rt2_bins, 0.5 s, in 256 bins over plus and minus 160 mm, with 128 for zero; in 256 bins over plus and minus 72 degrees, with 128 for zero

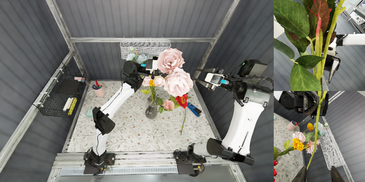R 267 -234 532, 56 82 -12, 56 -26 79, 39. L 258 -111 579, -37 -87 33, -75 7 -66, 5. Camera -123 56 894, 63 -1 -78, -2 -100 0

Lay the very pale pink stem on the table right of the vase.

0 122 145 142 127 128 135 147 127 127 127 127 126 127 255
